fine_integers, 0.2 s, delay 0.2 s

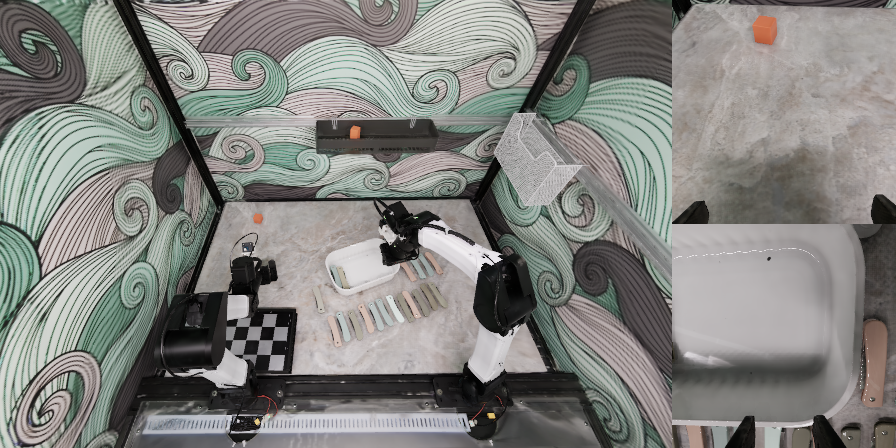R 358 -116 112, 18 15 -97, 31 -95 -9, 34. L 379 332 63, 85 9 -52, 11 -99 2, 93. Camera -125 58 876, 64 0 -76, -1 -100 -1
35789,-11611,11190,-29696,-4664,-3095,3354,37929,33155,6310,-26955,-1659,-15194,9260

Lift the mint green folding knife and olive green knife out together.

34939,-6251,12456,-29340,-3940,-3527,3408,37927,33161,6315,-26947,-1641,-15191,9260
